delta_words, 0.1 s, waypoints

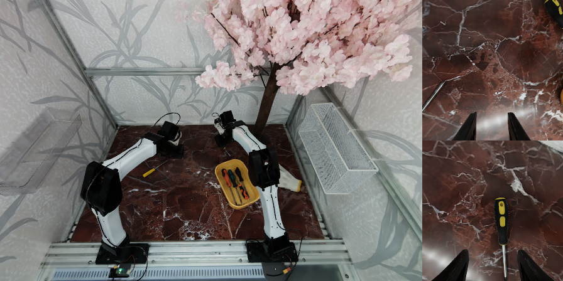R 59 803 660, -22 89 40, 88 1 47, 55. L -166 758 541, 21 90 38, 97 -15 -19, 35. Camera 884, 0 77 64, 100 0 0

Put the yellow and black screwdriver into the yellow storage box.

R right 4 up 8 away 8 tipaway 2 open 1 L left 1 ccw 1 open 1
